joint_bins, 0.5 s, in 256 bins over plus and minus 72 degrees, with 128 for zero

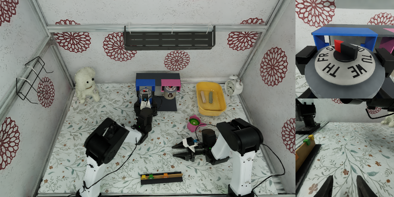R joints 13 120 24 58 -76 -33, 238 -82 41, -1 99 -15, 100 1 -1, 41. L joints -37 122 60 54 -37 -4, 487 63 146, 100 -1 -10, -1 -100 1, 68. Camera -124 62 897, 64 -1 -77, -2 -100 0

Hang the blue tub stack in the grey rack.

128 128 128 128 128 128 111 129 129 129 128 129 128 73
